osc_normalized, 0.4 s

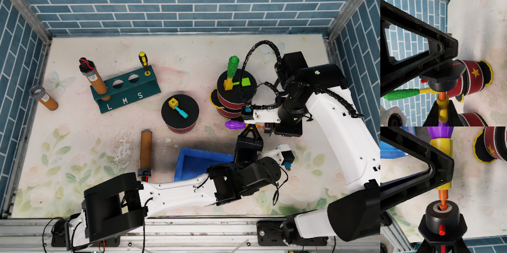R 273 -253 169, -2 0 -100, 99 -14 -2, 20. L 276 -180 164, 93 -26 -27, -28 -2 -96, 14. Camera 10 -12 845, 37 1 -93, 0 -100 -1

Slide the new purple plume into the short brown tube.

[0.008, 0.066, -0.003, 0.000, 0.000, 0.000, 0.83, 0.002, -0.006, 0.010, -0.010, -0.001, -0.003, 0.74]
